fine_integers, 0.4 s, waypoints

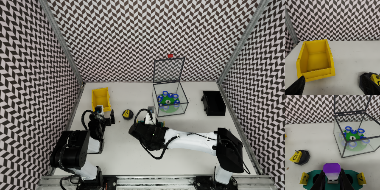R 290 24 192, 91 -7 -40, -7 -100 2, 21. L 373 303 129, 99 -1 -16, -1 -100 1, 94. Camera -117 62 886, 63 1 -77, 0 -100 -1
28995,2402,19210,25839,-673,16842,2113,37295,30349,12908,23811,-106,20297,9420

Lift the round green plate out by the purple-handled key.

28996,2602,20010,25973,-896,16773,458,37299,30353,12920,23808,-106,20304,9420
